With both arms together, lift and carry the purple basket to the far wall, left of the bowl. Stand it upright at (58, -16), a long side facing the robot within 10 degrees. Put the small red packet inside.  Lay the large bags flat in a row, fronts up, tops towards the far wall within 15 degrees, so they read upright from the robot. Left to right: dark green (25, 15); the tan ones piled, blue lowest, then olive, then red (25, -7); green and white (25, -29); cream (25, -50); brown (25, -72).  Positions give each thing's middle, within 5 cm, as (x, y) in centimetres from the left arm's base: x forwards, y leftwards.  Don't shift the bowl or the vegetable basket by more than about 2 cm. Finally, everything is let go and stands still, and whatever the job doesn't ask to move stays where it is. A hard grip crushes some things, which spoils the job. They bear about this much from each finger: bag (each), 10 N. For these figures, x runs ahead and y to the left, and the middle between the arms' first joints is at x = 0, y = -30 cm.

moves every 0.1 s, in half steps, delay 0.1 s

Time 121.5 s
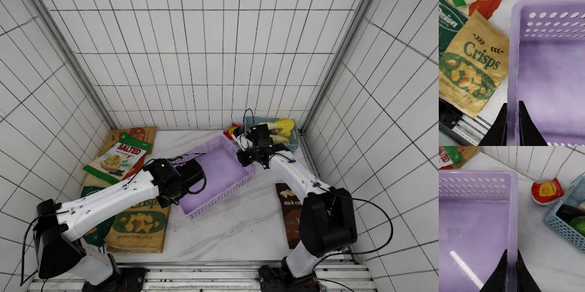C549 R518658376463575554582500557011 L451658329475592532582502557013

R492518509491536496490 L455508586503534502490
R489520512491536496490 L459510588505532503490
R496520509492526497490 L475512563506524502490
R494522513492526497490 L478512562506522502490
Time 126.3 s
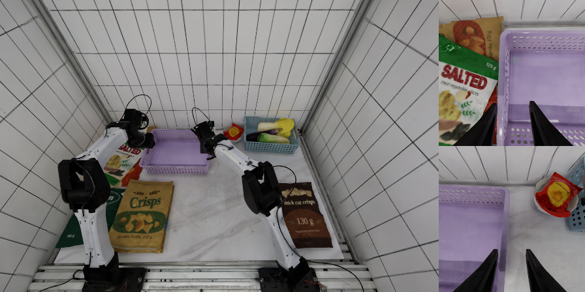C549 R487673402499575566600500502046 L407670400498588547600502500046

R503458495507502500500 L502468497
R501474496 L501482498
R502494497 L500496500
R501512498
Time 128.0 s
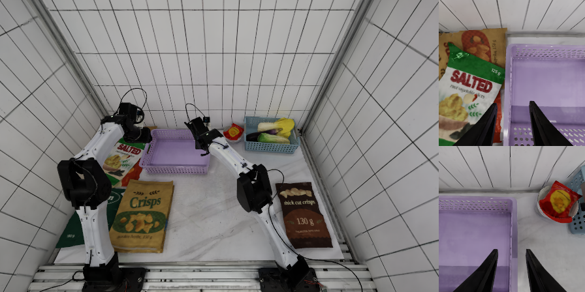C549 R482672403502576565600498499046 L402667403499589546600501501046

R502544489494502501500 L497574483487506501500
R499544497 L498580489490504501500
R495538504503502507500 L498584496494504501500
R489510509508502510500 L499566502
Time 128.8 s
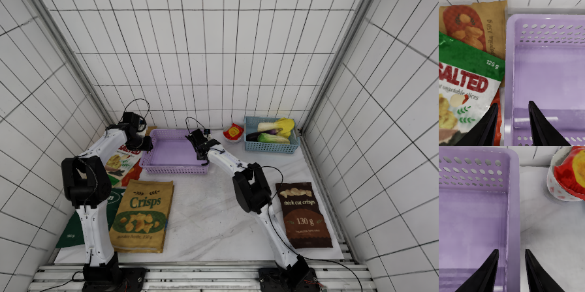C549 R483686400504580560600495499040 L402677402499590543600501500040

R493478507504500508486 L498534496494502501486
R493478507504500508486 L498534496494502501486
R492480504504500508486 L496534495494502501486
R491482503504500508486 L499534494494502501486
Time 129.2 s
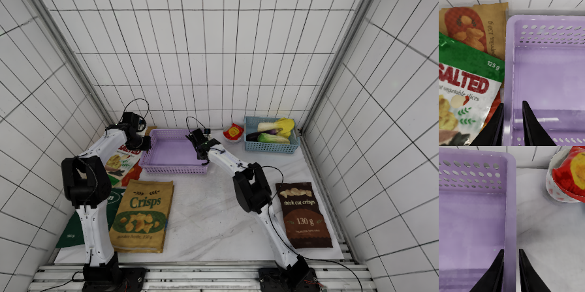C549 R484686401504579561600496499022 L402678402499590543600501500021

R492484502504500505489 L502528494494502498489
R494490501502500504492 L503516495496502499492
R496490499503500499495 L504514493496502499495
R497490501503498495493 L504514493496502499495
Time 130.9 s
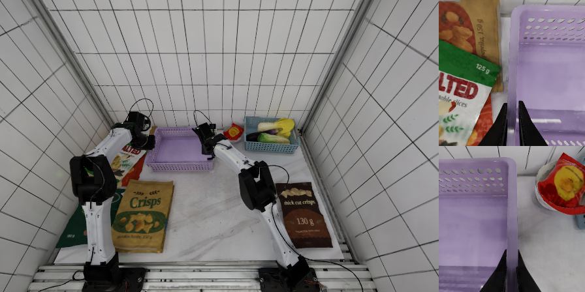C549 R489682404501579561600500498011 L407680405501591541600498501013

R501502510504494498490 L511502495498500506490
R501508510504494498490 L511508495
R501514510504494498490 L511514495
R501512510504496498490 L511514495
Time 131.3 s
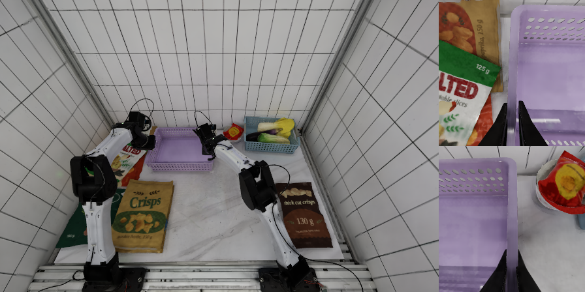C549 R489682405500579561600501498011 L407680405501591542600499501013

R499508509502496497490 L509514494
R500506507503496495490 L509514494
R500506507503496495490 L509514494
R500506507503496495490 L509514494
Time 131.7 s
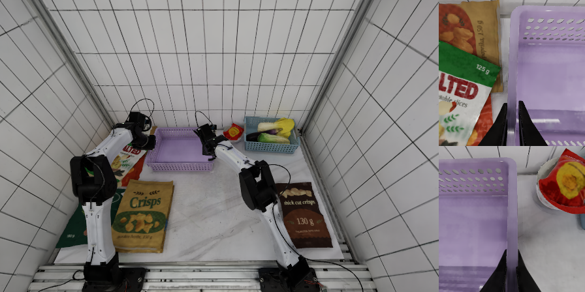C549 R489683405500579561600501498011 L407680405501591542600499501013

R500506507503496495490 L509514494
R500506507503496495490 L509514494
R500506507503496495490 L509514494
R500506507503496495490 L509514494
R500506507503496495490 L509514494
R501504506503496495490 L509514494
R501504506 L509514494
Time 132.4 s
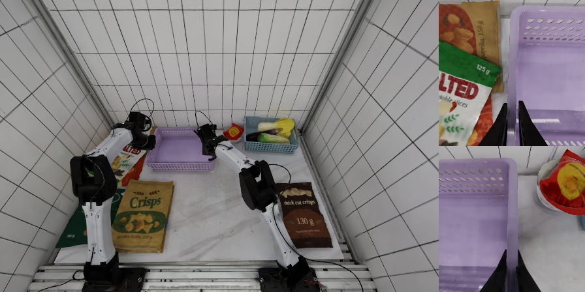C549 R489683405499579561600502499011 L407680405500591542600499501013

R502504504 L509514494
L508514491
L508514491
L508516491
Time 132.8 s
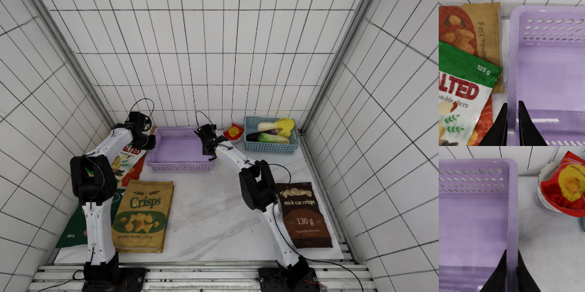C549 R489683406499578562600502500011 L407680405500590543600500501013

L508516491
L508516491
L508516491
L508516491
L508516491
L508516491495500504490
R501502498499500497532 L509516489495500504530
R501502498499500497532 L509516489495500504530
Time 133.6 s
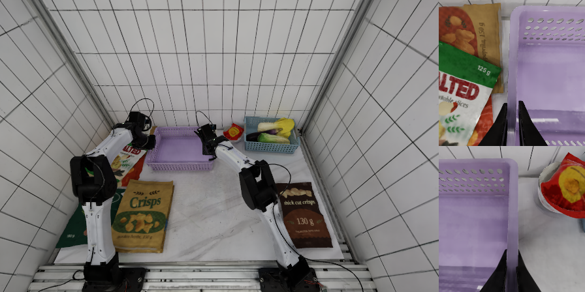C549 R489683406500577563600499502014 L407680405500590543600500501016

R501506496496506507524 L506512492495500504522
R503516495488510521500 L494482506503496502500
R508518496486512524500 L484460513511494502500
R503518495485512526500 L483458515511494502500
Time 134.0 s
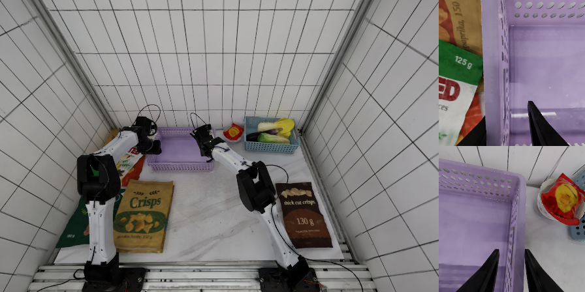C549 R488681406505574567599488506042 L411687402501593536600500498041

R497516491486510524500 L486458514511496502500
R486508488489508524500 L486456514512496501500
R479496491493506522500 L489460509509496501500
R478468490502504518500 L494448501510498499500
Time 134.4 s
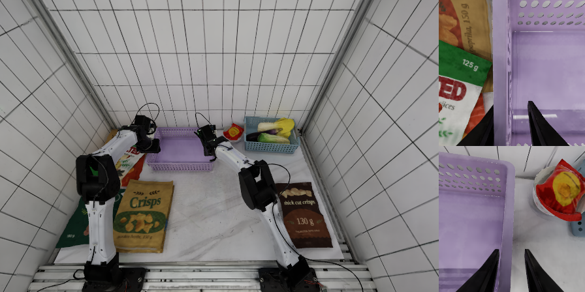C549 R492684406504578563600493503042 L409685403499592538600501499041

R480444487507504514500 L499434494513498499500
R482412481514502514500 L500406486517498499500
R482376473520502513500 L501390477520498499500
R499368504528508516500 L474418473513498499500
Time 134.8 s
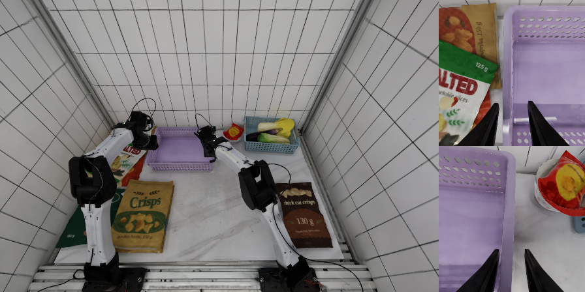C549 R492684404504579561600492503042 L409675403499590544600501500041

R517378543534516518500 L450456474503498499500
R540412567535520516500 L428496471493496500500
R537438560527518513500 L441520473487500498500
R545446570530520513500 L448518470487502498493
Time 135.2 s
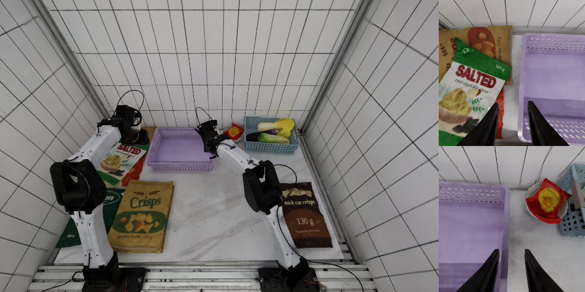C549 R494674407504572569600495499042 L400665400496587549600502505041

R541450575531522511500 L451512470488506497493
R543458584534522510500 L443506470488506497486
R524470562527516510500 L458504477491506496486
R526476558526516508500 L453498481493504496491
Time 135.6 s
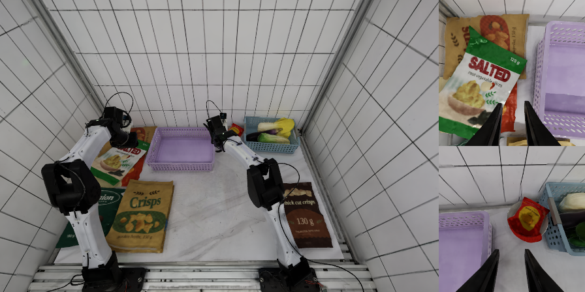C549 R504671419512564576599497487042 L387666396494590543600503508023

R532474564529520507500 L451500480492506494500
R537472575533522508500 L443502477489506495500
R541488575531518508500 L430510475487504494500
R547502574526516508500 L431526474483504493500
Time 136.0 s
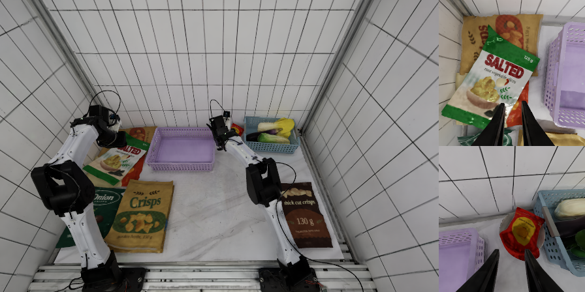C549 R508672426517557580598498480042 L377662393493590543599503510022

R548510575524514507500 L437542472478504493500
R528496555522510507500 L441556470478506493500
R506480530517504507500 L445562471481506492500
R494464516514502507500 L448562473484506492500
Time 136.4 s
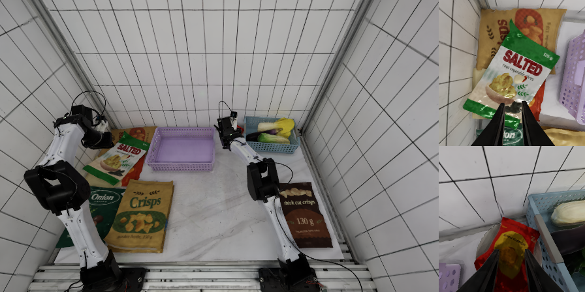C549 R518679435524553581596498472042 L362663389492593536599504513022

R481456511515500510500 L472550484488508492500
R481458511515500510500 L484550492491508492500
R482460509513500509500 L491550496494508491500
R483466508512500508500 L492554497494508491500
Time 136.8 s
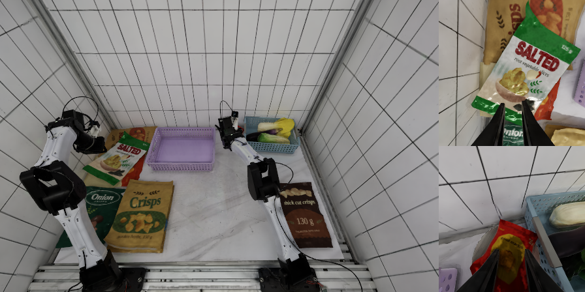C549 R518678436524551582596499473042 L356667386492594533599504513022

R487474506510500507500 L488558497496506492500
R493484503506502506500 L489556498496506492500
R500490500 L496556499496506492500
R504494501 L497552501496506492500
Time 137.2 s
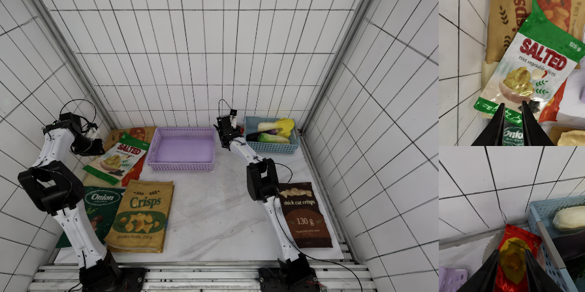C549 R515675437522548585596503473042 L353669385492594533599504513022

R504496498 L498554499496506492500
R506496499 L499556497494506491500
R504498498 L499556497494506491500
R504498498 L504552498494506491500
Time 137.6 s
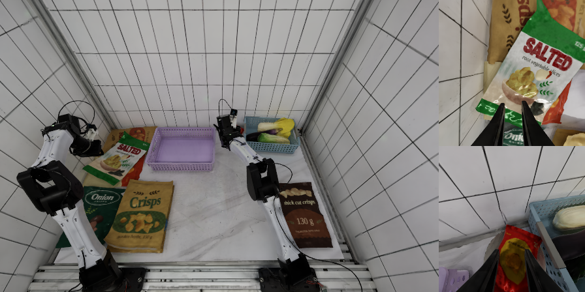C549 R515674437522548585596504472042 L350671385492594533599504513022

R504498498 L507546500494506491500
R504498498 L512544501494506491500
R504498498 L512542501494506491500
R503498499 L512540501497506491500
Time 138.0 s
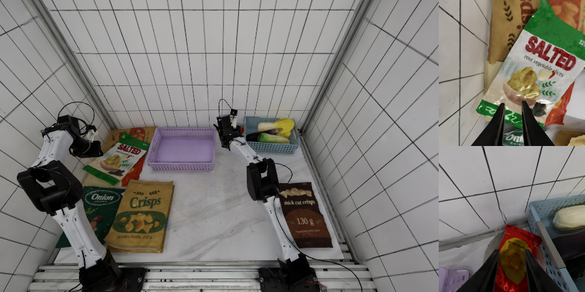C549 R515675437522548585596504472042 L350672385492594533599504512022

R503496499 L512538501497506491500
R503496499 L510534499496504492500
R502494501 L507524500496502495500
R502494501 L504512498
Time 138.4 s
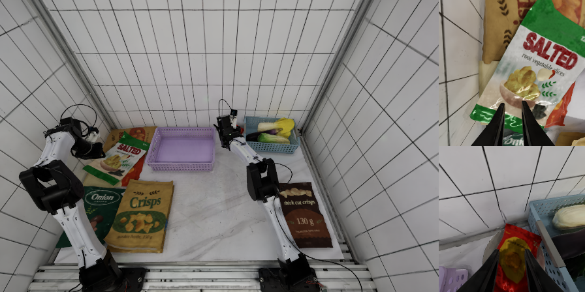C549 R516675437522549584596504472042 L351677385496595531599501510022

R502494501
R502494501
R500494500 L500494500
R500494500 L500492500
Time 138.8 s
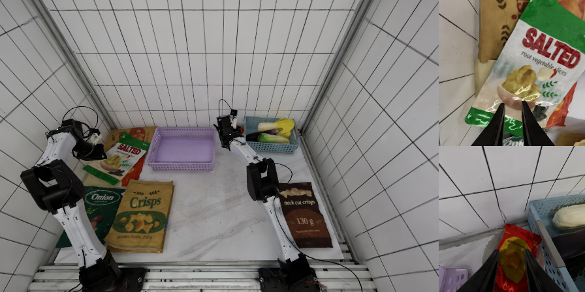C549 R516675437522549584596504472042 L351678385497595530600500510022

R500494500 L500492500
R500494500 L500494500
R500494500 L500494500
R500496500 L500494500
L500494500
L500492500
L500492500
R500504500 L500494500
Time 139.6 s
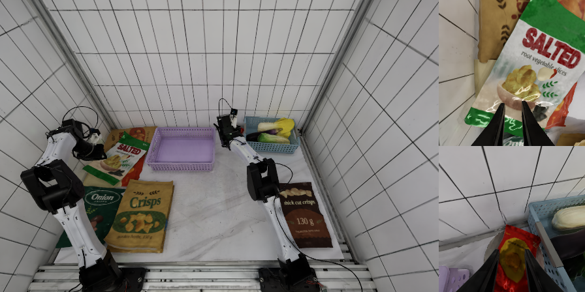C549 R516674437522548585596504472042 L351678385497595530600500510022

R500506500 L500494500
R500516500497500501506 L498520499503500499500
R499526502494502501506 L497542498
R499532502494502501500 L497554498504498498500
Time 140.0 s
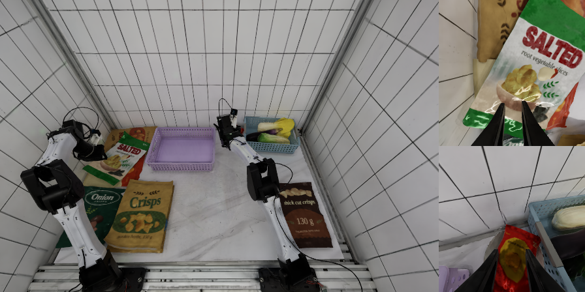C549 R516674437522549585596504472046 L352680384497595530600500510022

R499536502492502502500 L492546504508498498500
R500548500490502501500 L489522512510498499500
R500560500488502499500 L490514515512498501500
R499576497486502500500 L493510514509498501500
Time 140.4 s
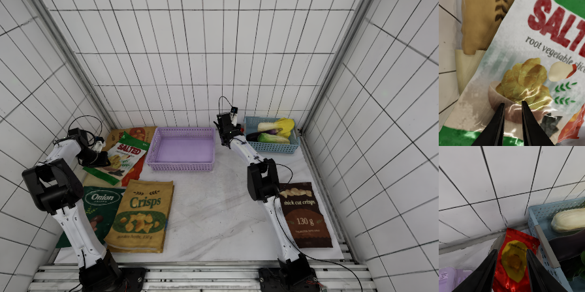C549 R515670437522547585596506472047 L352689383498596529599499510022

R499584497484500499500 L496514509
R499586497484500499500 L497512508
R497584498484500499500 L497514508
R497580498486500500500 L499518504
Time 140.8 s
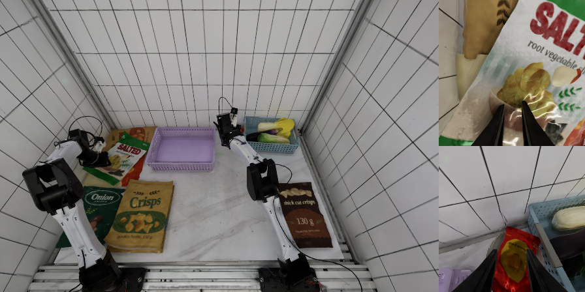C549 R515673437522549584596505471047 L351691384497595532599500511022

R497578498486500500500 L499520502
R498578496484498502500 L499524502
R495576497486498500500 L499524502
R495574497486498500500 L499522502
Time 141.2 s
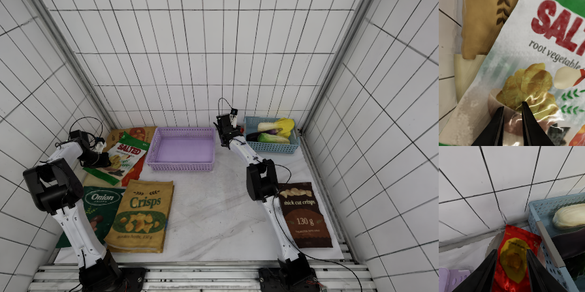C549 R515674437523550584596506471047 L351692384497595532599500511022

R495572497486498500500 L500522500
R495570497486498500500 L500520500
R494568498487498501500 L500520500
R494566498487498501500 L500520500
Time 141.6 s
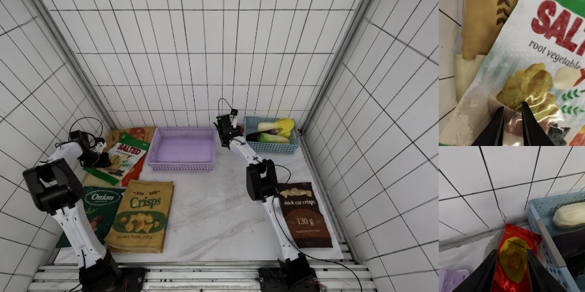C549 R515675437523551583596505471047 L351692384497594533599500511022

R496564495488498499500 L500520500
R499548494491498499500 L500518500
R499522497 L500518500
R499520497 L500518500
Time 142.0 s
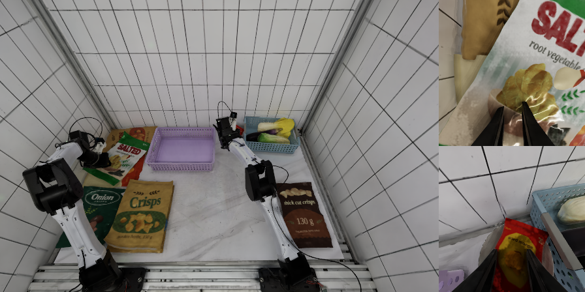C549 R515681437522553582596505471047 L351692384497594533599499511022

R501520496 L500518500
R499518494 L500518500
R501518496 L501518498
R500516493494500498500 L501518498
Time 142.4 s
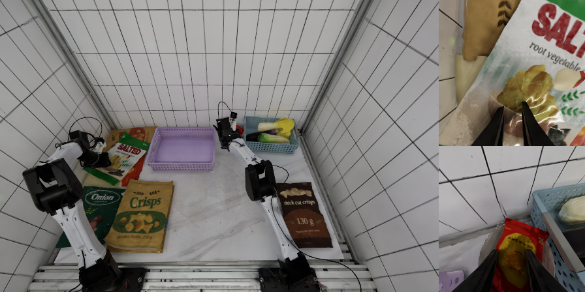C549 R515681437522552582596506471047 L351692385497594534599499511022

R500516493492500497500 L502516497
R500516493492500497500 L502516497
R503514492492500497500 L502516497
R503514495 L502516497
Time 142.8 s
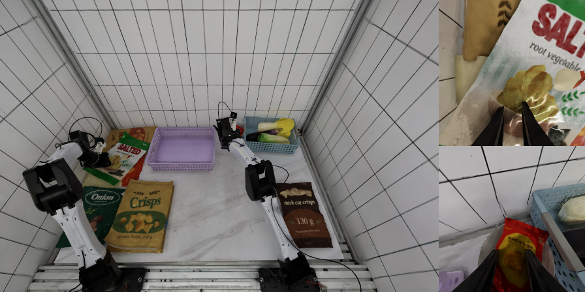C549 R515681437522553582596505471047 L351692385497594534599499511022

R502514497 L502516497
R501514496 L502516497
R499514497 L502516497
R501512496 L502516497
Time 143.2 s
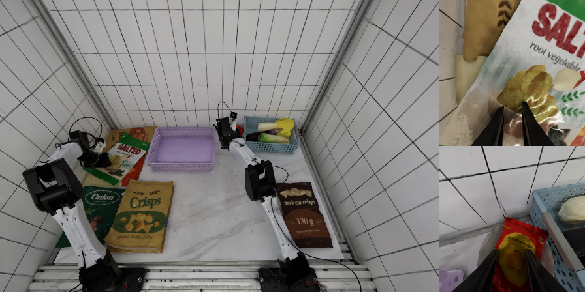C549 R515681437522554581596505471047 L351692385497594534599499511022

R502512497 L502516497
R502512497 L502516497
R502512497 L502516497
R499512497 L502516497
R499512497 L502516497
R501510498 L502516497
R501510498 L502516497
R501510498 L502516497
R501510498 L502516497
R501510498 L502516497
R501508498 L502516497
R501508498 L502516497
R501508498 L502516497
R501508498 L502518497
R499508497 L502516497
R499508497 L502516497
R498508499498490499500 L502510497
R497508501498480499500 L502504497
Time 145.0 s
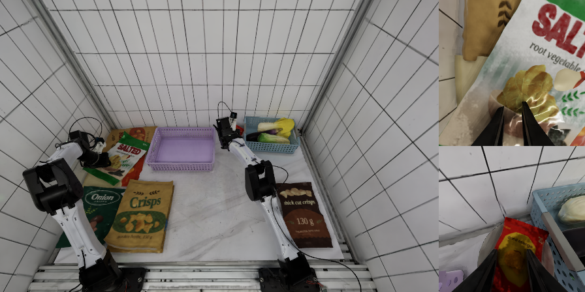C549 R515681437522553582596505471047 L351692385497594534599499511022

R492508502497468501500 L502504497497502498495
R489508502494462501500 L502504497497502498495
R485506504494456501500 L502504497497502498495
R483508503494454501500 L503502495496502499495
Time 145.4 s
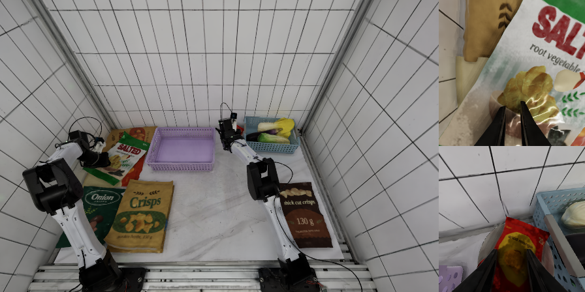C549 R515681437515552584598504480047 L351692385497594534599499511017

R483508501494464501500 L504490493496502499495
R482508498494474501500 L504480493494502498495
R483508496493482500500 L506450492494502498495
R484508494493486500500 L504426491496500499495
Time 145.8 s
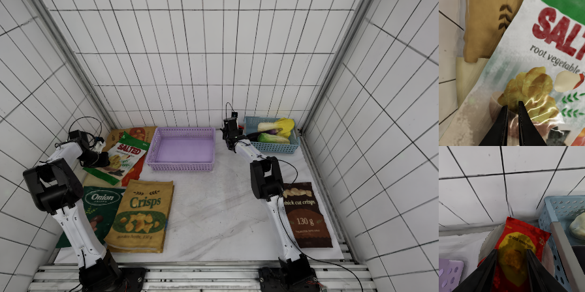C549 R515681439505551586600505491047 L351691385498594534599499511010

R484508492493486500500 L504416491
R484508492493488500500 L502426494
R484508492493488500500 L502442494
R486492493494488501500 L503452495
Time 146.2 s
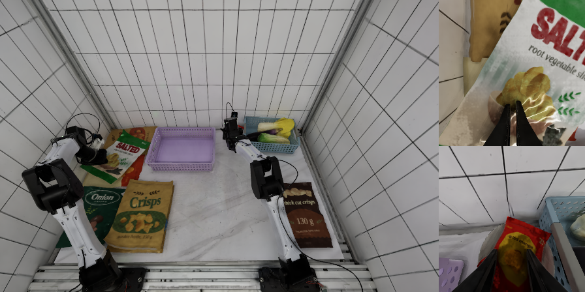C549 R515681439504551586600504492047 L351687385499595531599497511006

R487478494497488501500 L502454497
R486468493500488500500 L500454500504502505500
R484460494502490501500 L499452502507502504500
R486452496502490501500 L498454503507502504500
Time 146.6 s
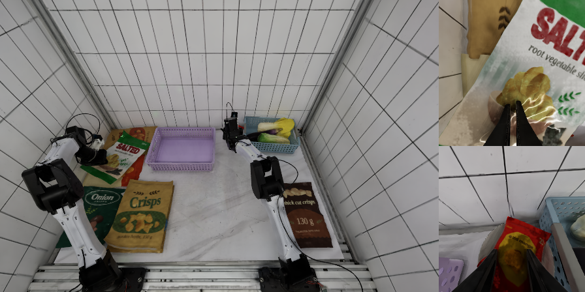C549 R515681439504551586600504493047 L351686384500595530599497511005

R491446496503492499500 L498458503507500504500
R491442496504492501500 L497460505507500504500
R491438496504492501500 L497466505507500504500
R492432497504494501500 L498482503
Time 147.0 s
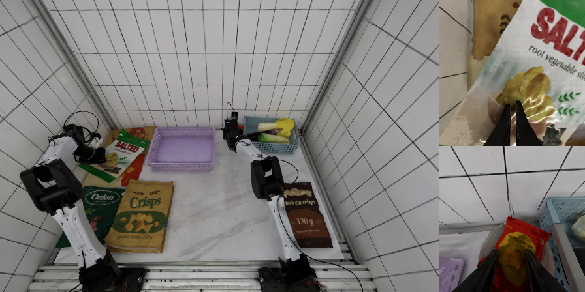C549 R515681439503552585600504494047 L351681384498595532599498511005

R492426497504494501500
R494426498506494499500 L500510500
R494426498507494500500 L500512500
R493428500509494501500 L501510498
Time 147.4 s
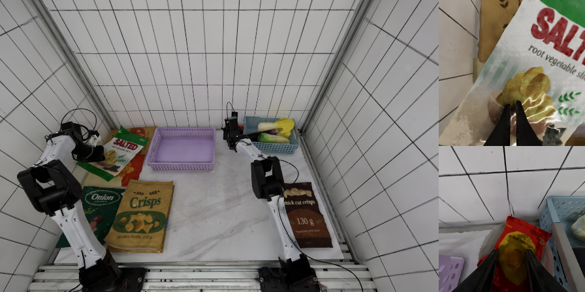C549 R515681438503553585600504494048 L351680384498594533599498511005

R493428500509494501500 L500510500
R493426500509494501500 L500510500
R493426500509494501500 L501510498
R493428503509496501500 L500510500
R493430507513498502500 L501510498
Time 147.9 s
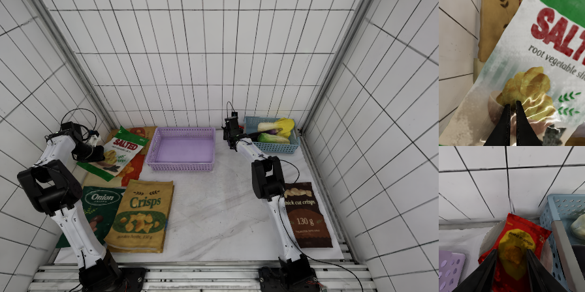C549 R515682437501556583600504496048 L351680384497594533599499512005

R494430513518500502500 L501510498
R496430517519500503500 L501510498
R495432518519502503500 L501508498
R495438518518502505500 L501508498
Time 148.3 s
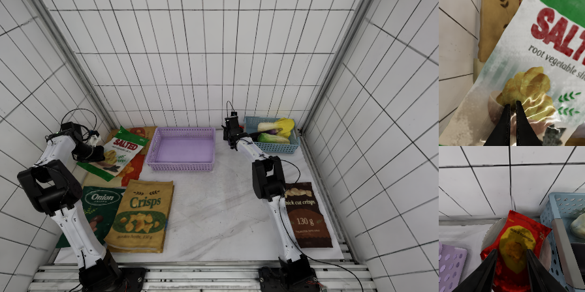C549 R515681436500558582600503498048 L351680384497594533599499512005

R496444517518502505500 L501508498
R494452516517502504500 L501508498
R497462512512502503500 L500506500
R497480508509502501500 L500506500
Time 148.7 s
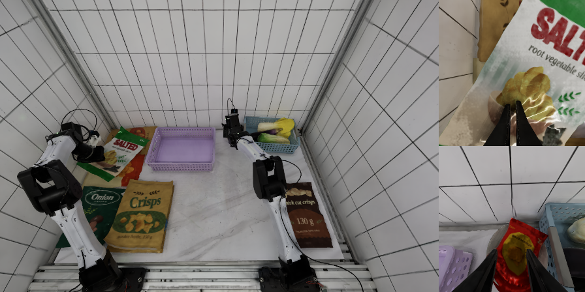C549 R514675437499553585600505498048 L351680384497594533599499512005

R499496504 L500504500
R503504499 L500504500
R504510498 L500504500
R504512498
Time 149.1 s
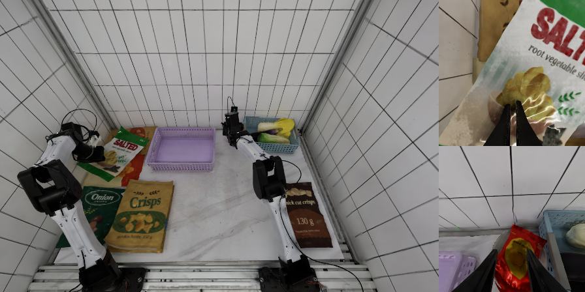C549 R514672439500550587600505497048 L351680384498594533599499512005

R502512497
R502512497
R502512497
R502512497
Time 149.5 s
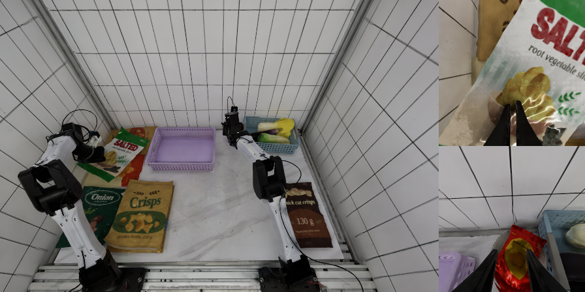C549 R514672439500550587600505497048 L351681384498595533599498512005

R501508498
R501504498
hold
hold
hold
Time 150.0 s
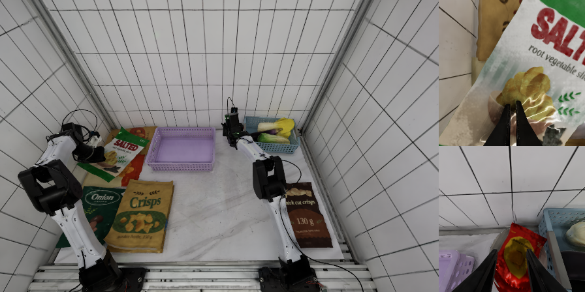C549 R514673438500551586600505497048 L351681384498595533599498512005

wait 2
R504502501500510500500 L500468500
R508506503503522499500 L500438500
R509508501506528499500 L500418500
R508512503507532500500 L528432480
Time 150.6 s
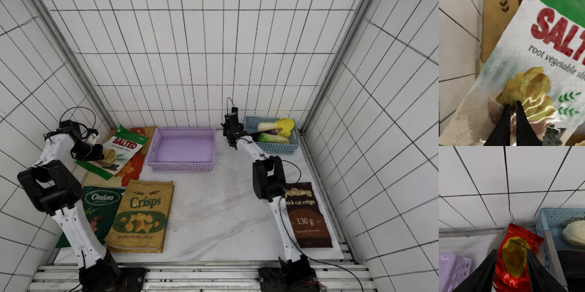C549 R515672438505549587600503493048 L350675385497594534599499512005

R508526503504534501500 L556462455492498497500
R513534506504536501500 L577476438491496496500
R514550504500530500500 L568458456
R513568499492522497500 L563436467508494503500
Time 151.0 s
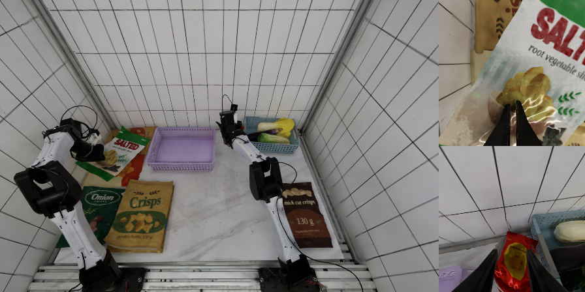C549 R515666439517542589598505479048 L357673379499596528599497511005

R509574497488514497500 L557434468511490505500
R506568499488508499500 L566444458508488503500
R503562499490506501500 L555454467508490503500
R500558500490504501500 L554458469509490504500
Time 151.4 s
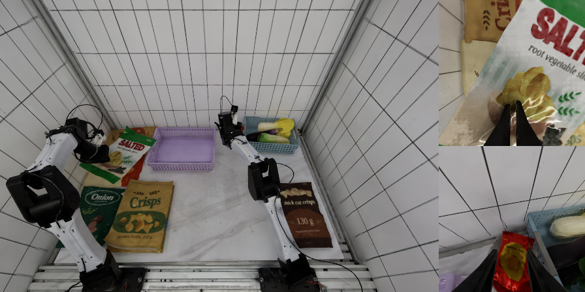C549 R516668439522543588596504474048 L368667373499596529599497513005

R500558500491504499500 L558464464509488504500
R500558500491504499500 L569468454507486504500
R500560500491504499500 L555466467508488503500
R498556499491502499500 L552468469509486504500
